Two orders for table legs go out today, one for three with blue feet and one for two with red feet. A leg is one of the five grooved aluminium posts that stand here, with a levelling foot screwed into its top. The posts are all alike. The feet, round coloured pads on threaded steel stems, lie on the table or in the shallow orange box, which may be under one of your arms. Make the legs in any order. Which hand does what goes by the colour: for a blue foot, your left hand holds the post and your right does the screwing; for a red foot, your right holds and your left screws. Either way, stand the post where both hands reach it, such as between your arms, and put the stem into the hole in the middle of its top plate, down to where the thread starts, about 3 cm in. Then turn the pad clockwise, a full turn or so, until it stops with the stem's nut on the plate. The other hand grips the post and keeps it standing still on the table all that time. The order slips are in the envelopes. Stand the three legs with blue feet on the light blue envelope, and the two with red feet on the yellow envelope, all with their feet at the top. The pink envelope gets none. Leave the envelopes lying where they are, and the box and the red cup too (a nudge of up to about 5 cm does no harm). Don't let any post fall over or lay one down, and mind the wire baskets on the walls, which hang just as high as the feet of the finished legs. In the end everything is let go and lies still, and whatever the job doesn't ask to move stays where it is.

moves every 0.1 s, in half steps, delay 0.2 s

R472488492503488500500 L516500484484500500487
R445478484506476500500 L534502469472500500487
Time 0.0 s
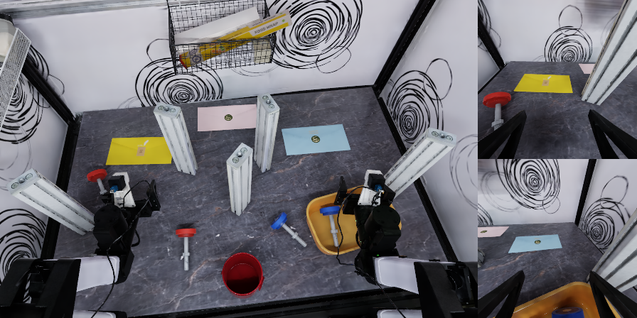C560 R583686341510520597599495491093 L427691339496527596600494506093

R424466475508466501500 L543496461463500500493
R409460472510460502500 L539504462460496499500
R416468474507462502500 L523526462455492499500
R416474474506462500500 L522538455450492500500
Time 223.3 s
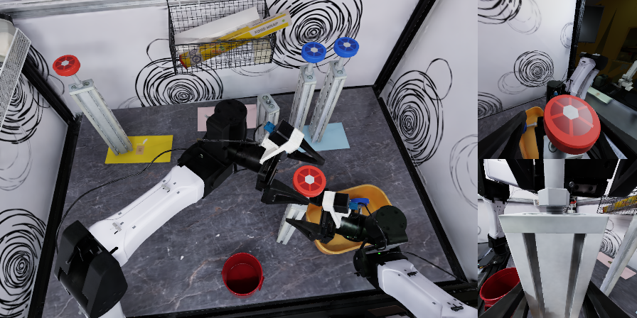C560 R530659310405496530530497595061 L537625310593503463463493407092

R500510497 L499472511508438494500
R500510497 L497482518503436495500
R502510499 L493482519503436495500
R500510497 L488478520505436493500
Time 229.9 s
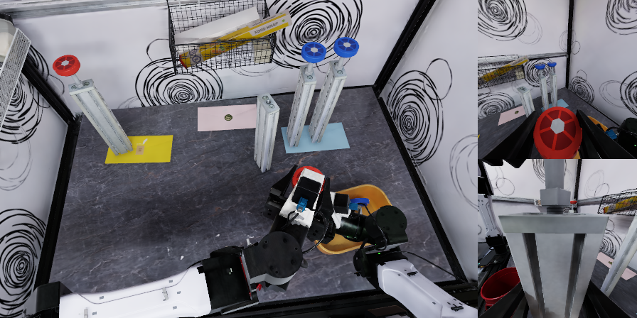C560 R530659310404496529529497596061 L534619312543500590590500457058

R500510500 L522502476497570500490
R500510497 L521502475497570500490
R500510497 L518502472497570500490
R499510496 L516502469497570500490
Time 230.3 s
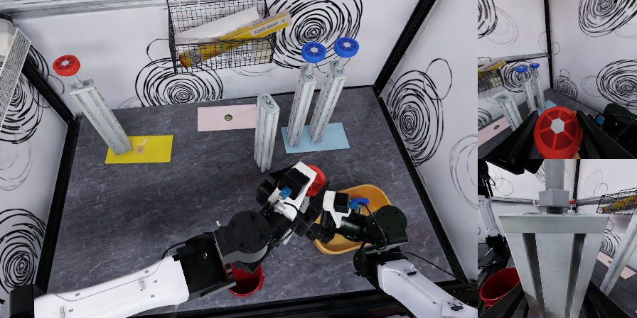C560 R530659310405496530530498595061 L535619312567500574574501433058

R498510494 L513502466497570500490
R498510494 L510502465497570500490
R498510494 L508502462497572500490
R498508494 L506502464497572500490
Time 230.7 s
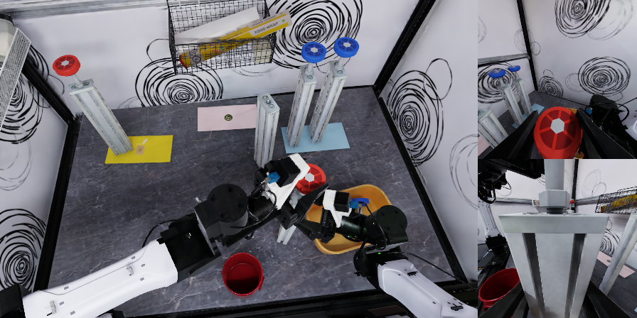C560 R530659311405496531531498595061 L536619312585501553553501415058

R499510496 L507502465497570500490
R497510497 L506502466496570501490
R497510497 L503502466496568501490
R499510498 L501504467497570503490
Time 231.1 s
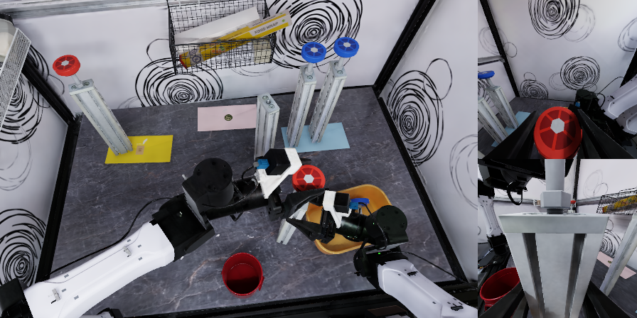C560 R530659310405496530530498595061 L536619310597500525525501403058

R500510497 L499504467497570503490
R500510497 L497504466497570503490
R498510494 L494504465497568503490
R498510494 L491504468497568503490
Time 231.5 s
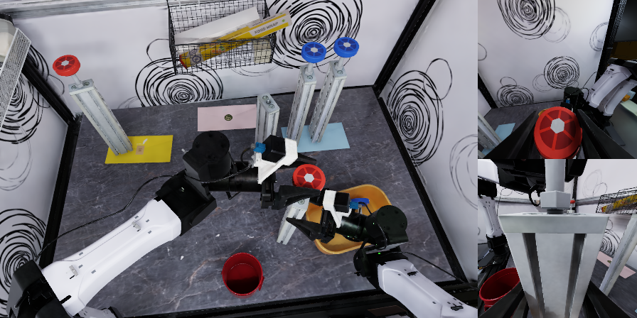C560 R530659310405496531531498595061 L536619309600501500500501400058

R498510494 L488504471497568503490
R499510496 L491504476495562504490
R499510496 L494504484495554504490
R498510494 L497504490495550504490
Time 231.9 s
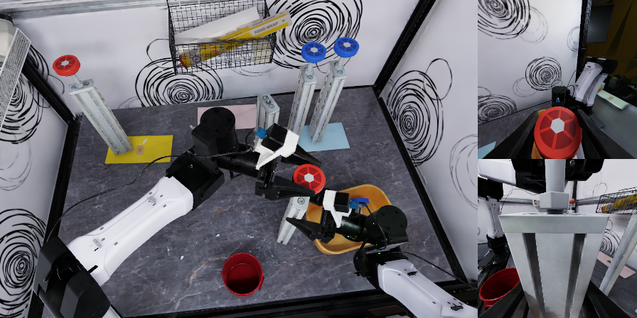C560 R530659310405496531531498595061 L536619308595500468468501405058

R498510494 L496504493497536503490
R498510494 L495504491497522503490
R499508496 L494504492497512503490
R498508494 L495504494497508503490
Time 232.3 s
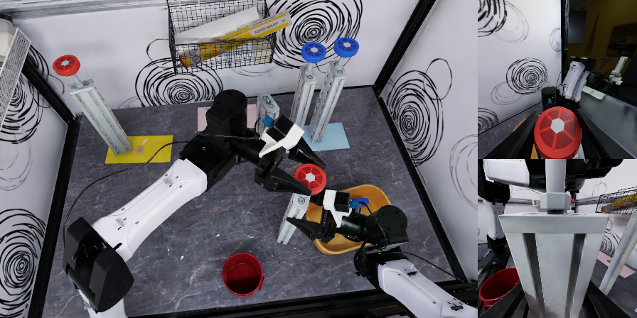C560 R530659311405496531531498595061 L536619308586501449449501414058

R498508494 L495504494497508503490
R498510494 L495504494497508503490
R499510496 L496504495497508503490
R499510496 L496504495497506503490
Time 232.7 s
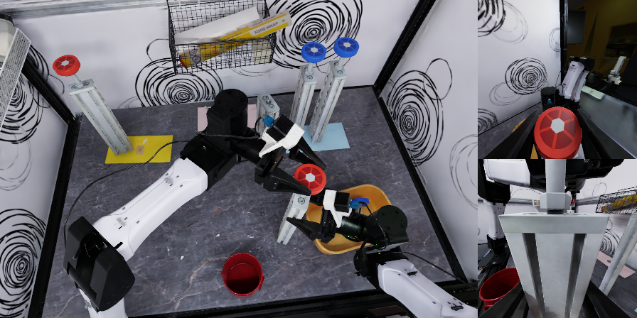C560 R530659311405496531531498595061 L536619308585501448448501415058

R497510497 L497504497
R497510497 L497504497
R497510497 L497504497
R499510498 L499502498
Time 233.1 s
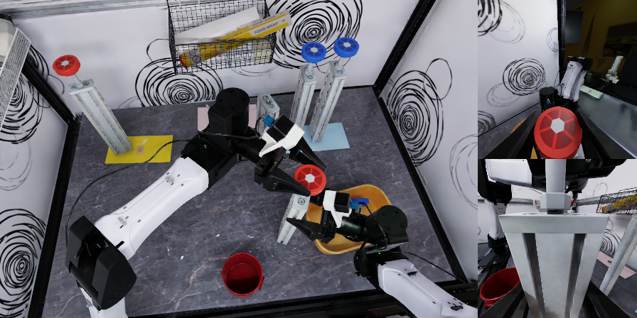C560 R530659310405496530530498595061 L536619307584501446446501416058

R499510498
R499510498 L499488498
R499510498 L500474500
R499510498 L499476498497500503536
R499510498 L499476498498498501536
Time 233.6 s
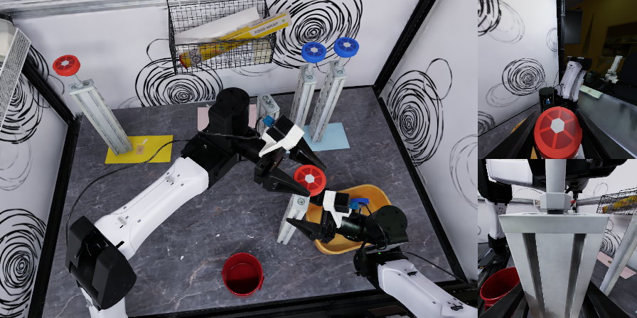C560 R530659310405496530530498595061 L536619307584501445445501416058

R499510498 L498476501503496497526
R499510498 L501470504510494494500
R499510498 L502468506515492490500
R497510497 L504468507517490489500
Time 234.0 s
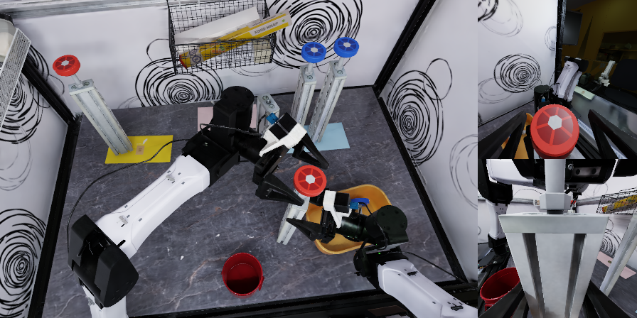C560 R530659310405496530530498595061 L535621306582501442443491419092

R497510497 L510476518517474489500
R499510498 L513482528515458490500
R499510498 L508484525512448493500
R499510498 L501474517510442494500
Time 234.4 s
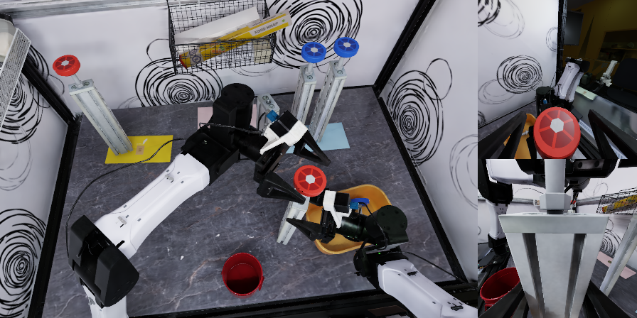C560 R530659310405496530530498595061 L535619307583501444444493418092

R499510498 L496464511514440491500
R499510498 L496460508512438490500
R499510498 L496466511511438491500
R499510498 L496472517509436492500
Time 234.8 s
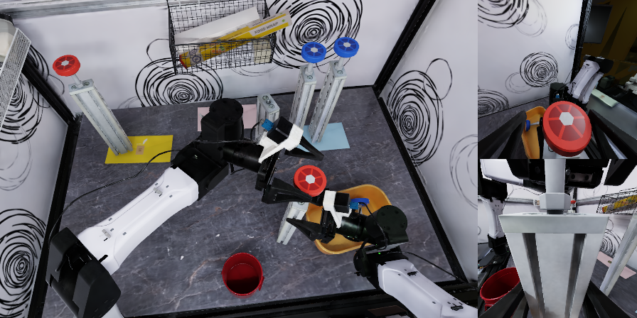C560 R530659310405496530530498595061 L536622310595504468469494405092

R499510498 L495474519509434492500
R500510500 L491474521508434491500
R499510498 L488472520508434491500
R499510498 L485470523508432491500
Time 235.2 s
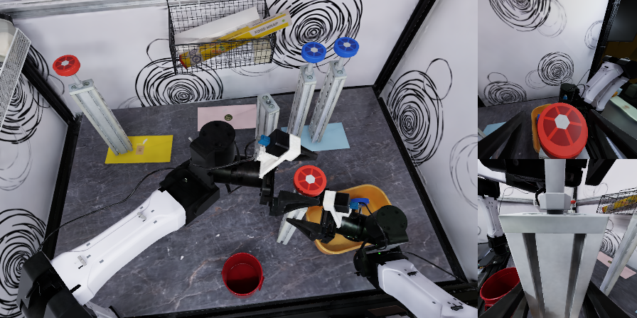C560 R530659310405496530530498595061 L537622310600505495495495400092

R499510498 L482470523508432491500
R500510500 L478470524508432491500
R499510498 L477470525507432489500
R499510498 L472470526507430489500
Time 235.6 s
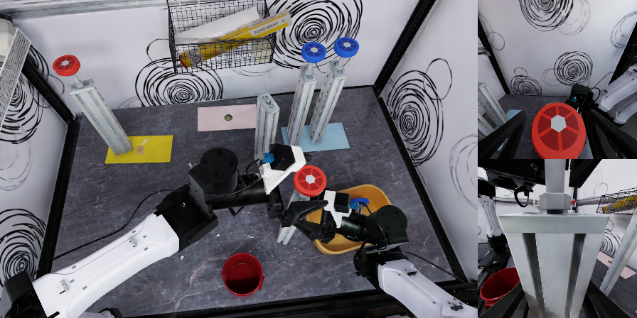C560 R530659310405496530530498595061 L537623310597507522523497403092

R499510498 L469472526507430489500
R499510498 L465470524507430489500
R499510498 L462468524507428486500
R499510498 L460468523507428486500
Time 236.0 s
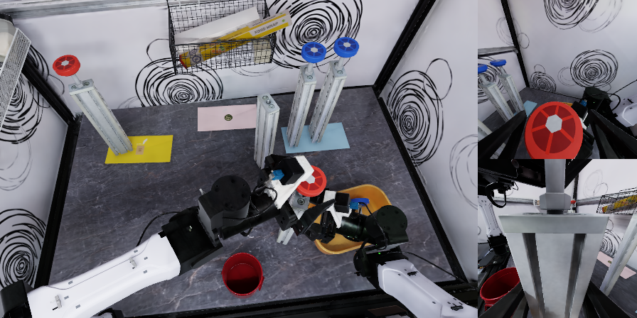C560 R530659310405496530530498595061 L538624310587508548549500413092

R499510498 L458470522507428486500
R499510498 L460476523505428488500
R499510498 L464482522504428489500
R499510498 L467480523504430489500
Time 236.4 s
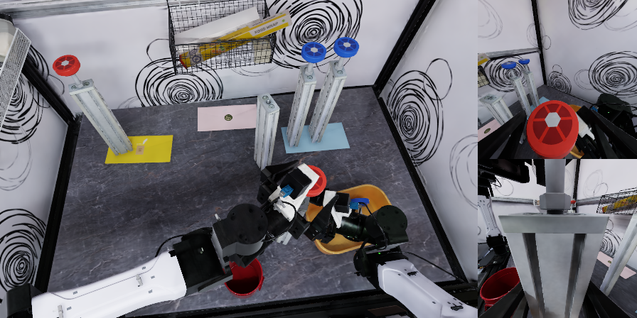C560 R530659310405496530530498595061 L536623311570506571571502430092

R499510498 L464474520504430486500
R500510500 L460468515506430485500
R500510500 L462468511506430485500
R499510498 L463474505504430486500
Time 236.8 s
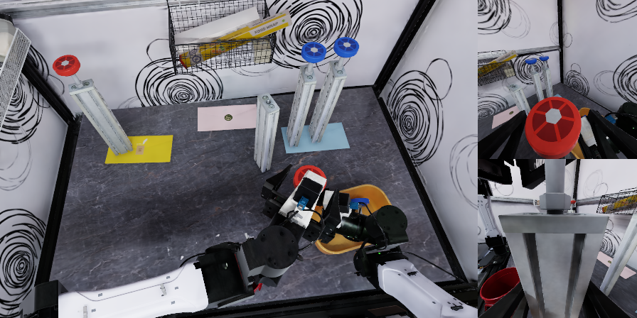C560 R530659310405496530530498595061 L536625312549506587587504450092

R499510498 L463478505503430487484
R499510498 L462482501502432490484
R499510498 L469486500501438492491
R499510498 L477490498500444494500
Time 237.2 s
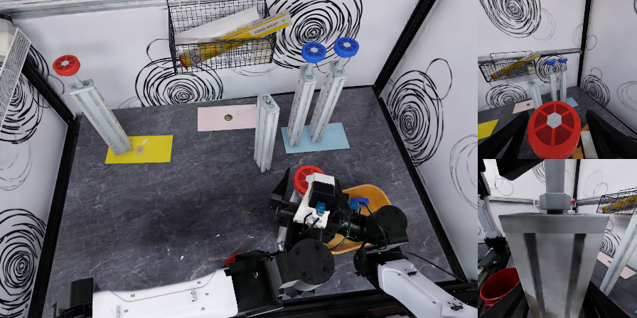C560 R530659310405496530530498595061 L534623313518502598598503482081

R499510498 L485494497500450494500
R499510498 L485498494500462497500
R499510498 L484502493500476500500
R499510498 L482498491500486500500
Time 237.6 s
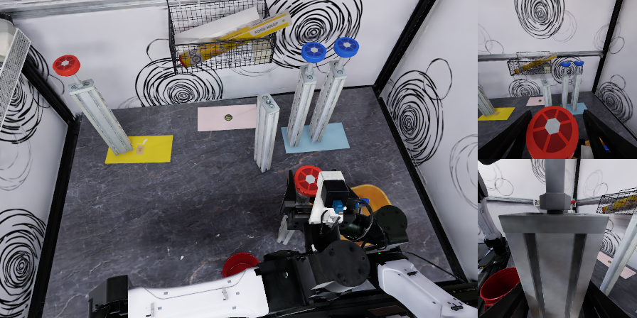C560 R530659310405496530530498595061 L534621314494501600600499506077

R499510498 L486492493500490497500
R499510498 L489492493500494497500
R499510498 L492492494500494497500
R499510498 L495494494
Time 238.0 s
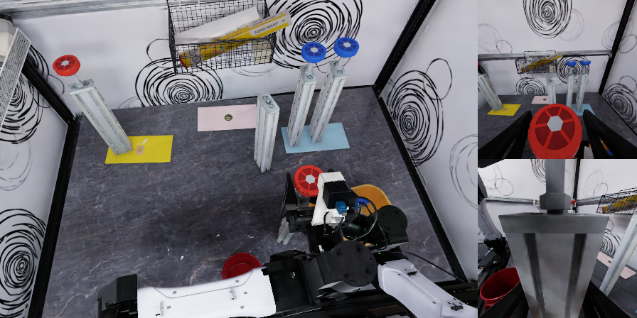C560 R530659310405496530530498595061 L533622314488501599599500512077

R499510498 L497494497
R499510498
R499510498
R499510498
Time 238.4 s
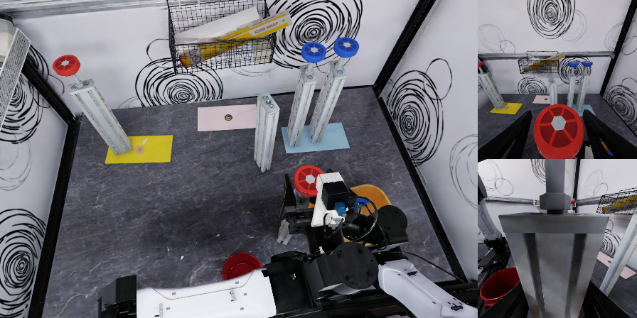C560 R530659310405496530530498595061 L532621313485501599599499515077

R499510498
R499510498
R499510498
R499510498
R500510500
R500510500
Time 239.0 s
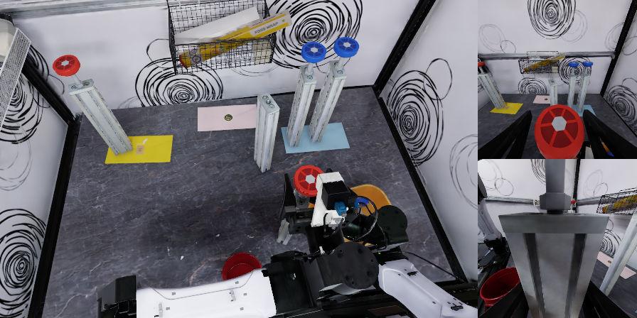C560 R530659310405496530530498595061 L532621313485501599599499515077

R499510498 L501502502500502500462
R499510498 L500502500500500500462
R499510498 L498502501500500500481
R499510498 L498502501500500500482
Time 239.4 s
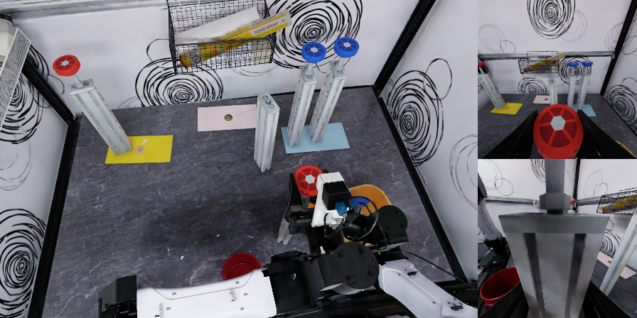C560 R530659310405496530530498595061 L532621313485501599599499515058

R499510498 L498502501500500500482
R499510498 L498502501500500500482
R499510498 L510502499500516500490
R499510498 L523502499500534500490
R499510498 L524502498500548500490
R499510498 L526502497502560499490
R499510498 L526502494502564499490
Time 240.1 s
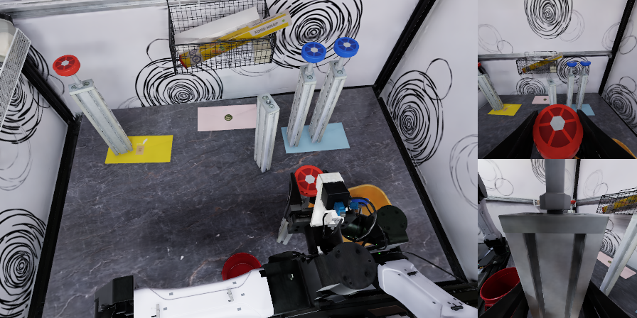C560 R530659310405496530530498595061 L532621313490501600600500510058

R499510498 L526502491502566499490
R499510498 L528502490502568499490
R499510498 L528502487502568499490
R499510498 L527502482502570499490
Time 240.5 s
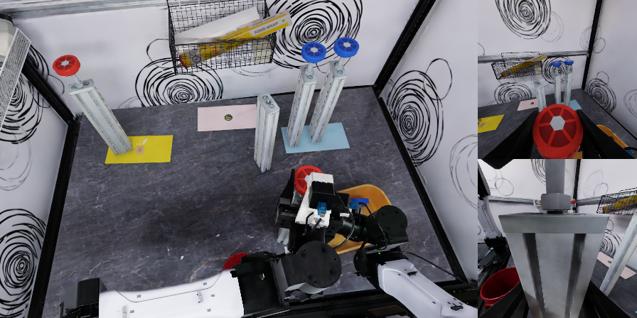C560 R530659310405496530530498595061 L533621313517501599599500483058

R500510500 L526502481502570499490
R500510500 L526502481502570499490
R499510498 L526502478500570500490
R499510498 L523500475499570498490
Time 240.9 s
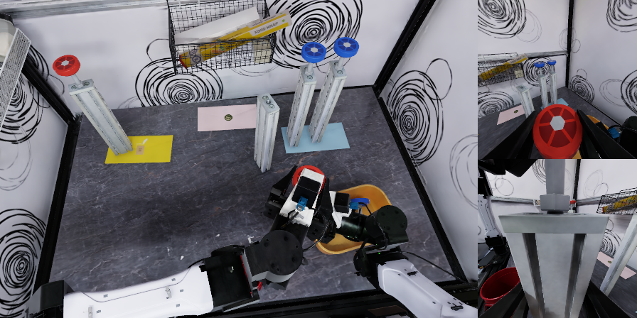C560 R530659310405496530530498595061 L534621312541501591591500459058

R497510497 L521500472499572498490
R499508496 L518500469500572497490
R498510494 L516500466500572497490
R499508496 L514500467500568497490
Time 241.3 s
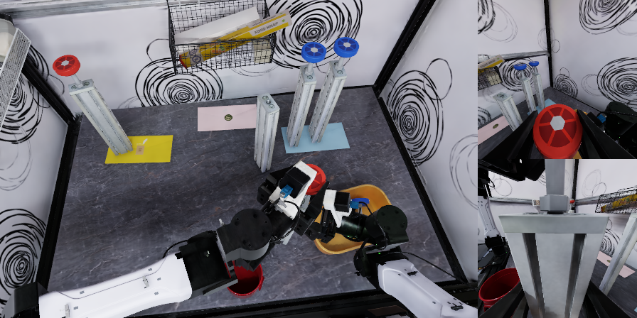C560 R530659311405496531531499595061 L535621313567502574574500433058

R498510494 L510500468500564497490
R498508494 L509500467500558497490
R496508493 L506500466500554497490
R496508493 L504500468499550498490
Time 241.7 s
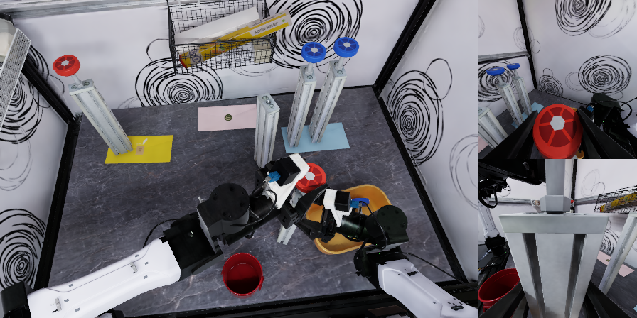C560 R530659311405496532532499595061 L536621312585502553553500415058

R498508494 L504500471499550498490
R499508496 L505500472499548498490
R499508496 L507500474497548500490
R499508496 L505500475497548500490
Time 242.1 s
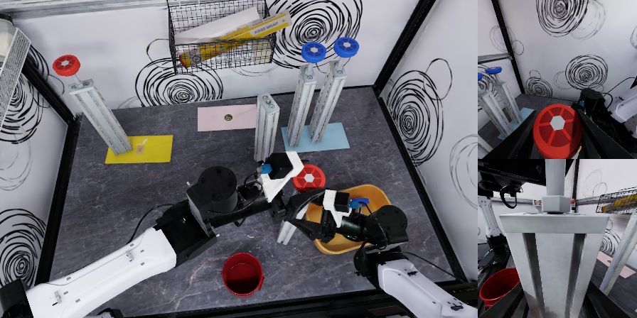C560 R530659311405496531531498595061 L536621311593501537537501407058

R499508496 L504500473497548500490
R499510496 L504500473497548500490
R498508494 L501500473497548500490
R498508494 L501500473497548500490
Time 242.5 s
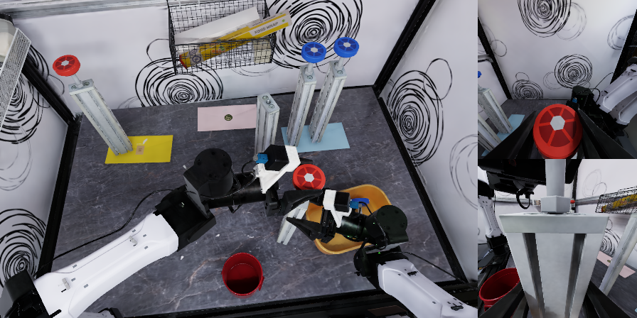C560 R530659311405496531531498595061 L536621310599501516516501401058

R498508494 L501500473497546500490
R498508494 L500502472496546501490
R498508494 L498502473496546501490
R498508494 L497502474496546501490
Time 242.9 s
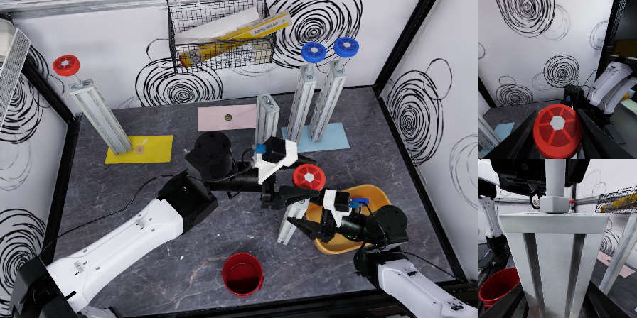C560 R530659311405496531531499595061 L536621310600501497497501400058

R496508493 L495502473496548501490
R497508490 L493502467498552501490
R497508490500494497490 L492502465498554501490
R497508490500494497490 L500500500500500500490
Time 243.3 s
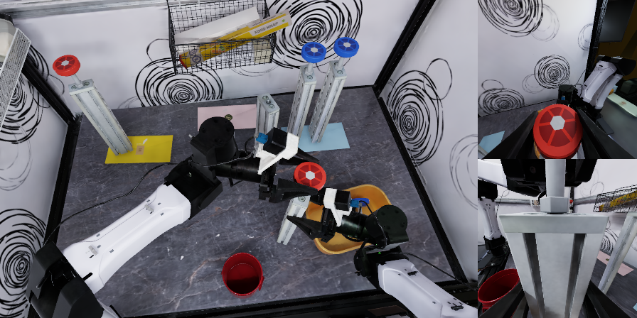C560 R530659311406496533533500594061 L537622310598501482482500402058

R495508488500492497490 L500500500500500500490
R496508485500492497490
R496508485500492497490
R496508485500492497490
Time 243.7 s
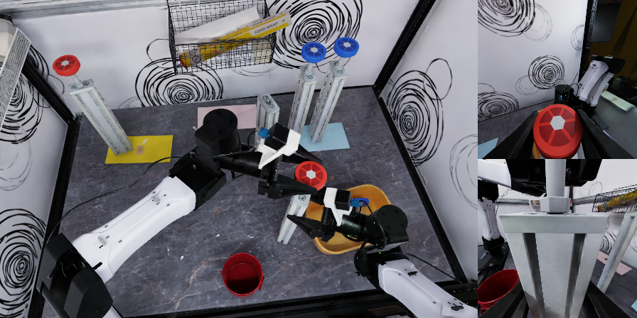C560 R531659312406496534534500594061 L537622310597501475475500403058

R496500493503494500490 L499496498
R497490497504498502490 L499492498
R497486497 L499492498500500500536
R497482497505498503490 L497492500500500500536
R497484497505498503530 L478494505500500500526
R497484497505498503530 L457496510
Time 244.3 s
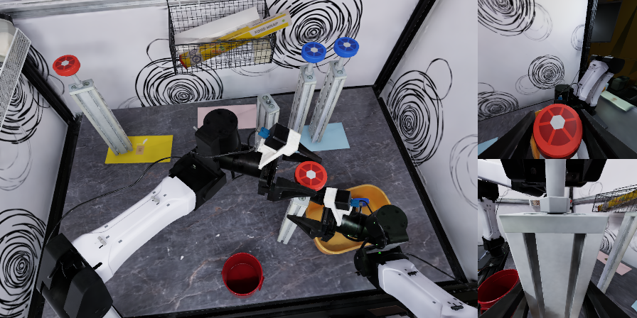C560 R531659312406496534534500594061 L537622310597501475475499403079

R497484497505498503523 L445518515503502497500
R497482497505498503500 L435538513505504496500
R497482497505498503500 L452524499508508494500
R518482490505502503500 L460522489512510490500
